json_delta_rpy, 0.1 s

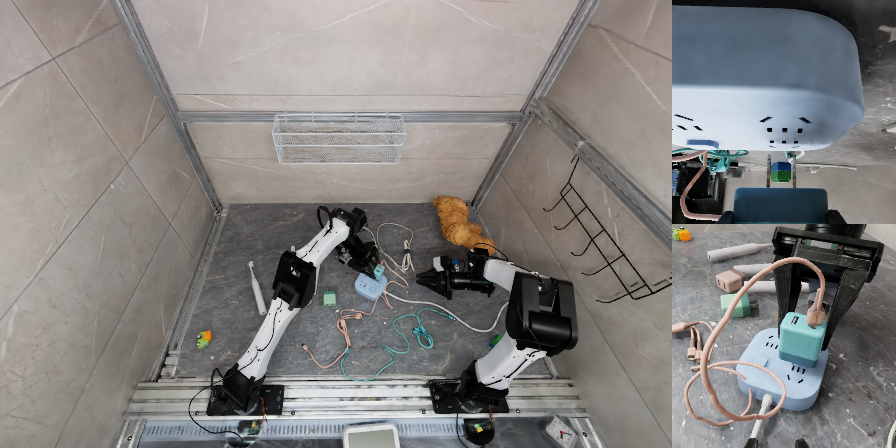R 303 -209 125, 20 94 -27, 98 -21 0, 17. L 360 -75 78, -37 -60 -71, 86 -52 -1, 41. Camera -121 67 886, 65 -1 -76, -1 -100 1

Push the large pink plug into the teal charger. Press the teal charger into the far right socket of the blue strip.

{"left": {"position": {"x": -0.3, "y": 0.6, "z": -3.4}, "grip": 0.00}}
